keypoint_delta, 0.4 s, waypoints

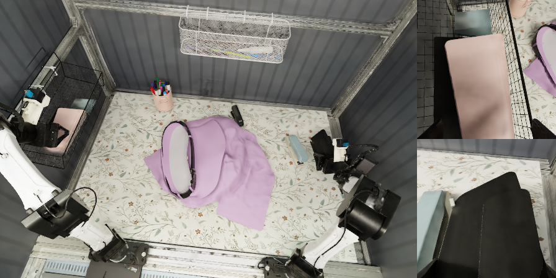R 516 893 494, -12 49 86, 99 3 12, 84. L -453 622 415, 16 79 60, 98 -3 -22, 78. Camera 971, 2 85 53, 100 -3 0

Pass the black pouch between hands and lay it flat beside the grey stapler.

R504543499517502507505497496 L497501502500496503510498502
